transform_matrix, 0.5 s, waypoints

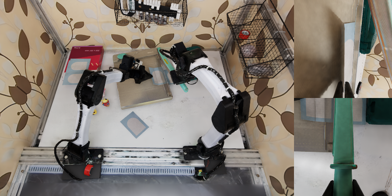R 318 -196 198, 26 -2 -97, 22 -97 8, 22. L 459 -54 61, 18 -85 -50, 9 -49 87, 1. Camera -185 -30 919, 50 0 -87, -3 -100 -2
right matrix: 0.941 0.219 0.259 0.318 0.231 -0.973 -0.016 -0.196 0.248 0.075 -0.966 0.198; gripper: 0.022
left matrix: 0.980 0.089 0.179 0.459 0.199 -0.493 -0.847 -0.054 0.013 0.865 -0.501 0.061; gripper: 0.001

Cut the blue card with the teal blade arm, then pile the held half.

right matrix: 0.942 0.230 0.245 0.332 0.239 -0.971 -0.007 -0.192 0.237 0.065 -0.969 0.226; gripper: 0.000
left matrix: 0.980 0.090 0.179 0.458 0.200 -0.492 -0.847 -0.054 0.012 0.866 -0.500 0.060; gripper: 0.000
